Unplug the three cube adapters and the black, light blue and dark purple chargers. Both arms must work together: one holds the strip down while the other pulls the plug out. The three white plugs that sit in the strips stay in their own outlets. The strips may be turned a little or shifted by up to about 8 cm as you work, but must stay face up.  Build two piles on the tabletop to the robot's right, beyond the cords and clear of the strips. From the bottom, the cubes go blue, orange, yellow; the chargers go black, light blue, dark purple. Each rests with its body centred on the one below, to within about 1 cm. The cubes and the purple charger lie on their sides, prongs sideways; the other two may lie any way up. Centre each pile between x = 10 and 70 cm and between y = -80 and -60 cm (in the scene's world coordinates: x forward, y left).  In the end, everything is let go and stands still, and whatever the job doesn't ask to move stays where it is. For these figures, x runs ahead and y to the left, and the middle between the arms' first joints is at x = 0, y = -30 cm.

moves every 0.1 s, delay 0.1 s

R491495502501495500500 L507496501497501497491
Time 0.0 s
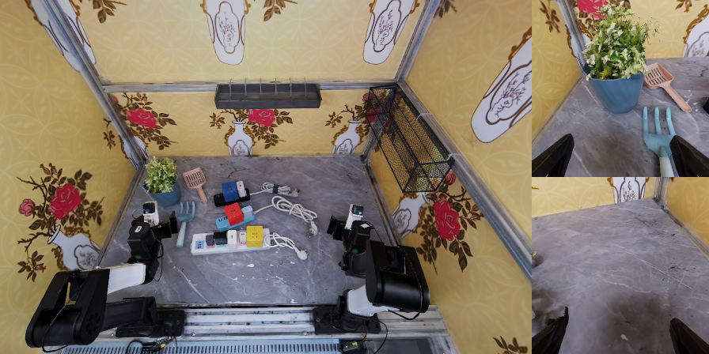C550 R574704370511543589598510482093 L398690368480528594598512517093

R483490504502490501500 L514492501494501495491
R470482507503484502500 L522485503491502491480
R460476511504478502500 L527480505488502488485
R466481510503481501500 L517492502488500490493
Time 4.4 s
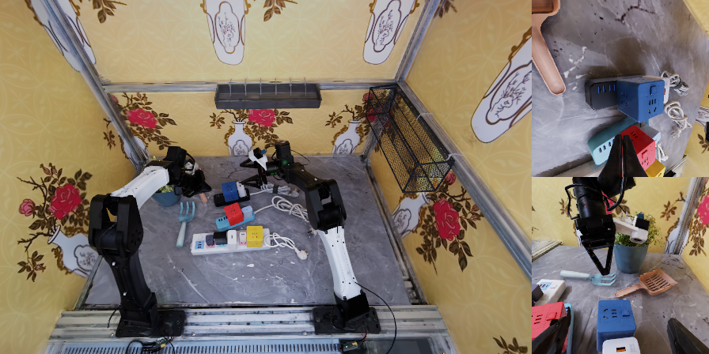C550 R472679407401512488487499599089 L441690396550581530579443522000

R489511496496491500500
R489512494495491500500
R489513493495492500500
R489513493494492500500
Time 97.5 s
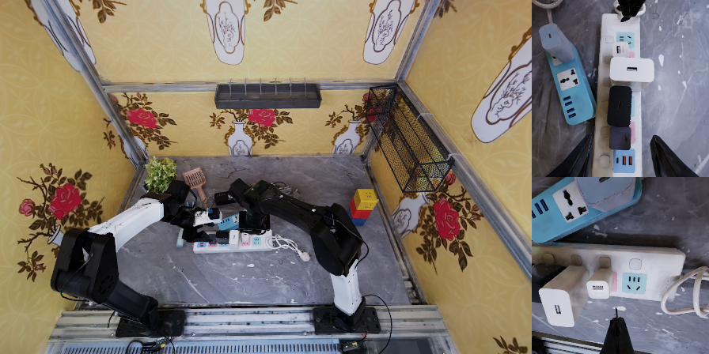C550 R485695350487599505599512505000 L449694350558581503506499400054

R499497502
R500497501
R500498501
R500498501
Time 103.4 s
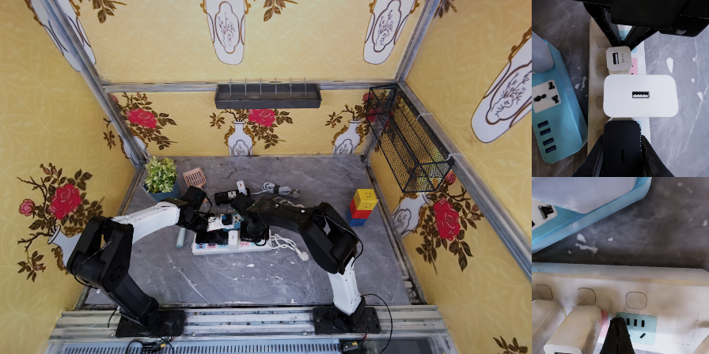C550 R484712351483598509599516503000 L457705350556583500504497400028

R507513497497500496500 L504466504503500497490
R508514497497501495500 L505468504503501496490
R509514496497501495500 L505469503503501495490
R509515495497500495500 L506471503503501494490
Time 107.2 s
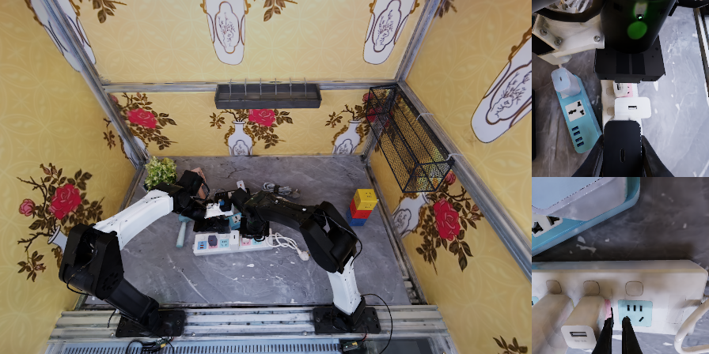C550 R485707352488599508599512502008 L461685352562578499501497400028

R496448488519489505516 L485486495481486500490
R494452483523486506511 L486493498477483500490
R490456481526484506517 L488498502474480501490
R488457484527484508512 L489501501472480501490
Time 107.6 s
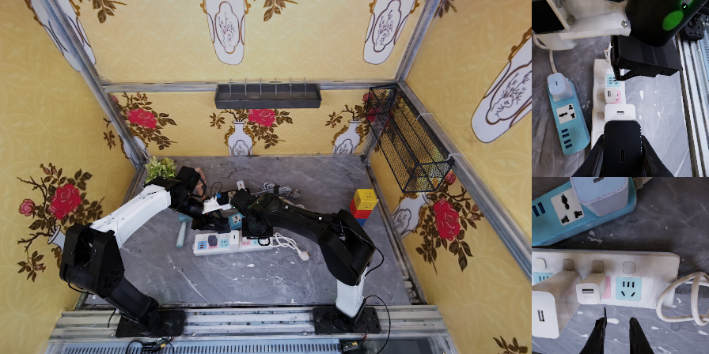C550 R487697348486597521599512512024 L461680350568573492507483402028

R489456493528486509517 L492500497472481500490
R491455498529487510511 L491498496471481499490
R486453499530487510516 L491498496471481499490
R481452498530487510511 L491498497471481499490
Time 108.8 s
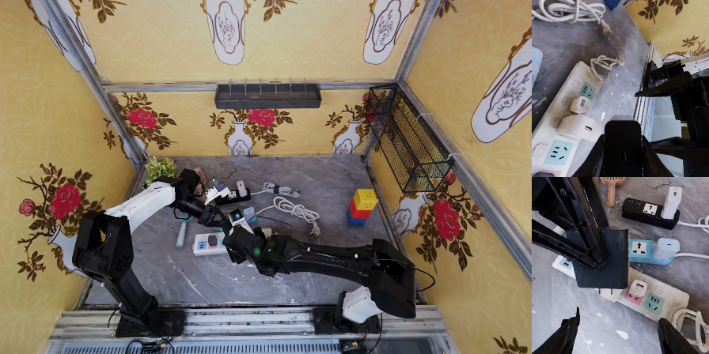C550 R476681339462569561586501552072 L466677349584550480528428436028

R489466501511496509506 L486508499488492505490
R490467500510496509506 L486509499488492505490
R488467499511496509500 L486509499488492505490
R487465499511496509500 L487508499488492505490
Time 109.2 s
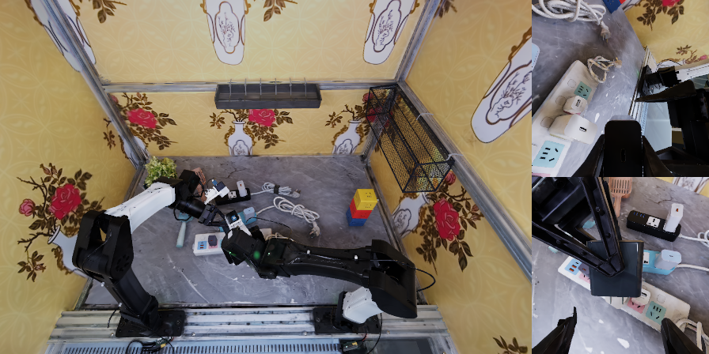C550 R474679339459564565584498555077 L467676349586547480529423443028

R488466499510496509500 L487508499489493505490
R491468500508497509500 L487508500491494505490
R493470500506498508500 L486508500492495506490
R494472500505499508500 L486508500493495506490
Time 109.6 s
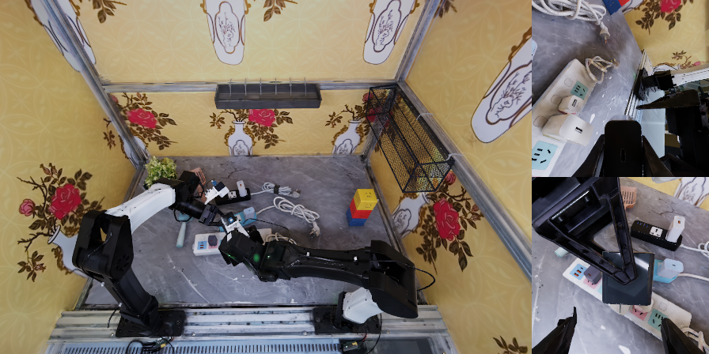C550 R472677338456560567582496557077 L467676349587545480529420448028

R495472500505499508500 L485509500494495507490
R495472500504499508500 L485509500494496507490
R495473499504499508500 L487509499495497507490
R495476499503499507500 L491508497497498506490
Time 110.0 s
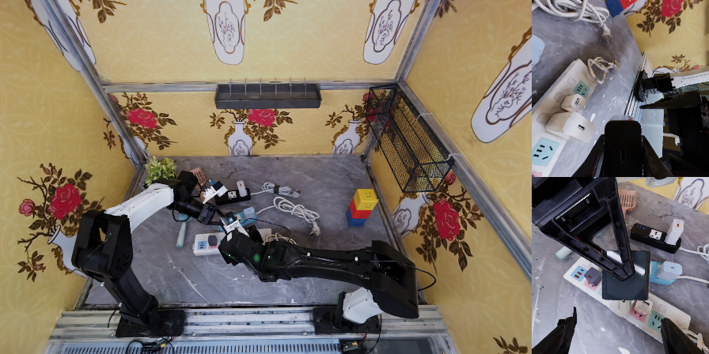C550 R472676338455559567582497558077 L466676350588545482531419451028

R496482500503499505500 L495507497498500505490
R497490501501500503500 L497505498499500504490
R497494501 L498502499
R498495501
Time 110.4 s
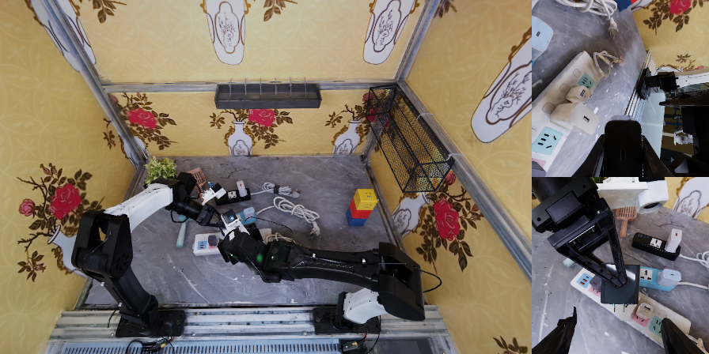C550 R471672338452555568581499558077 L464678349586548481535419453028

R498496501
L500498501
L500498501
R501502500 L500498501
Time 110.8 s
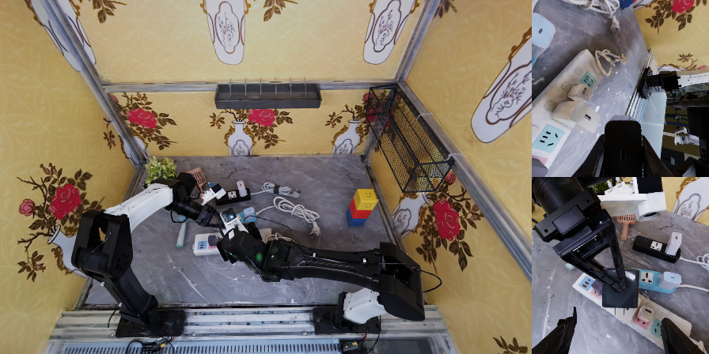C550 R470670338451554569581500558078 L464679349585549481536419454028

R501502500 L501498501
R501502500 L501498501
R501502500 L501498501
R501502500 L501498501
R501502500 L501498501
R501502500 L501498501
L501498501
R498505503 L501498501
R495509507499500501500
R491514512
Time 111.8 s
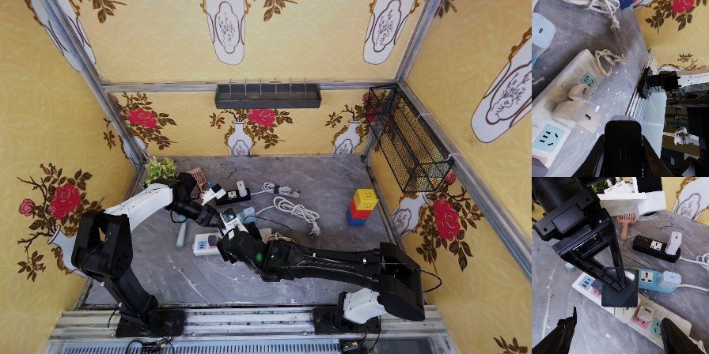C550 R470670338451554569581499558078 L464679349585549481536419454028

R487519516498499503500
R485520516498499503500
R485517514498498503500
R486514509499497503500
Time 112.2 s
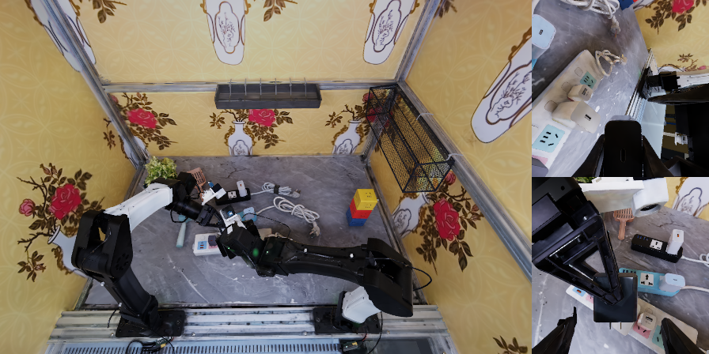C550 R468675343453555569583501556078 L464679349585549481536419453028

R487511508499497503500
R488508507500497502500
R489508507500497501500
R489507506500497501500
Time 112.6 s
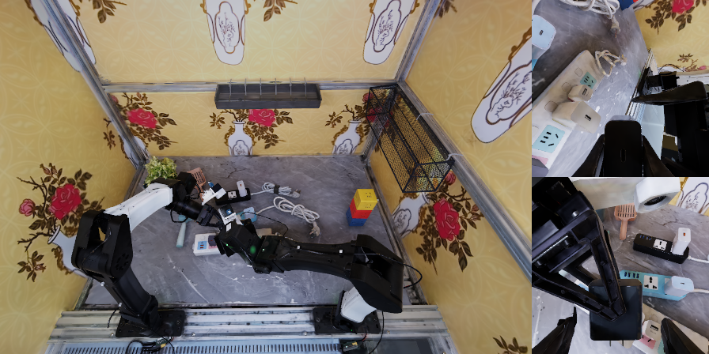C550 R466678346452555568583503556078 L464679349585549481536419453028

R489506506501497502500
R489505507501497502500
R490505506
R491504504
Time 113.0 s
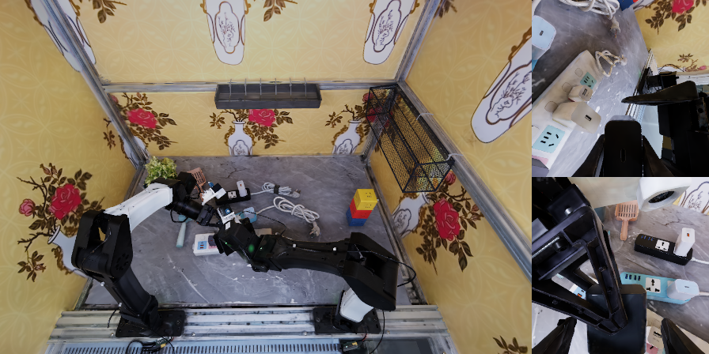C550 R465680348451555568582504556078 L464679349585549481536419453028

R492502502
R493501502
R494502501
R494502501500498500460
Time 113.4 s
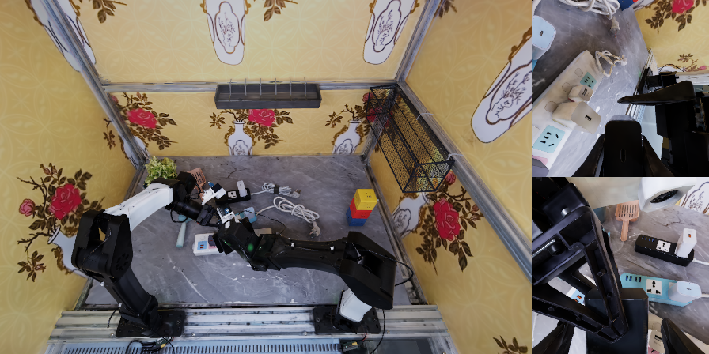C550 R464680348451555568582504557078 L464679349585549481536419453028

R495502501500499500460
R497501501500499500460
R497501499500499501460
R498501499500499501460
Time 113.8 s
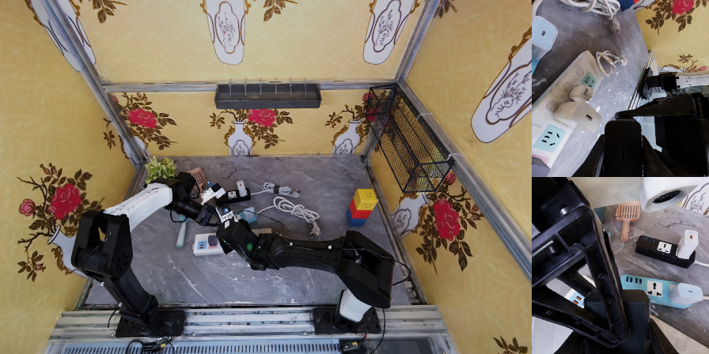C550 R463680349451555568582503557049 L463679349585549481536419453028

R498500499500499501460
L500499499500500499531
L500499499500500499531
L500500499500500499526
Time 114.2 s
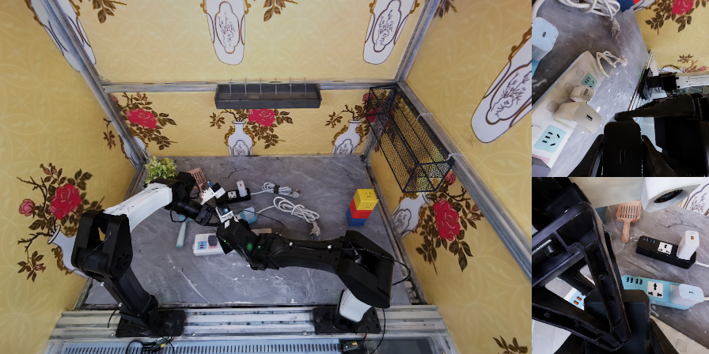C550 R463681349450555567581504558049 L463678349585549482536419453045

R502499500
R503499501 L499502499
R503500501 L499502499
R503500501 L499502499
R503500500 L499502499
R503500500 L499502499
R503500500 L499502499
R503500501 L499502499
R503500501 L499502499
R503500500 L499502499
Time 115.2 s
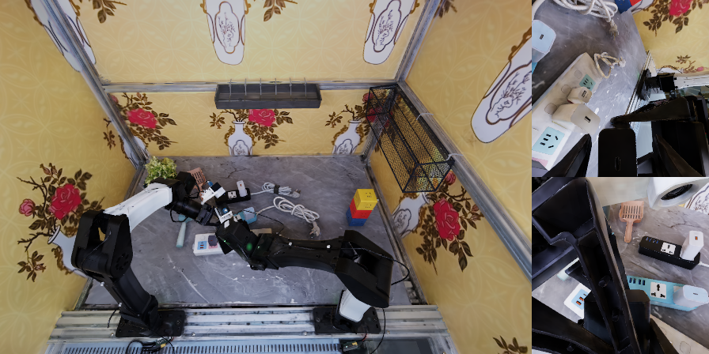C550 R462681349449554567581504559049 L464678350586548482535419453058

L499502499
hold
R500498500
R500498500
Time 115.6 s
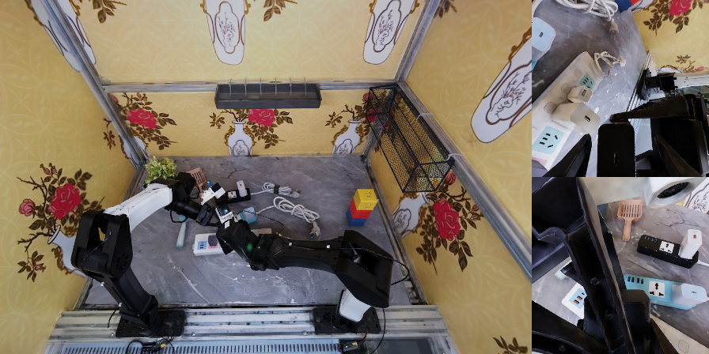C550 R463681349450555567581504558049 L464678349586548482535419453058

R500498500
R500498500
R500498500 L491496502
L483491504
L472484507
L465480510499499502500
R509502499498502499490 L469489510495497504500
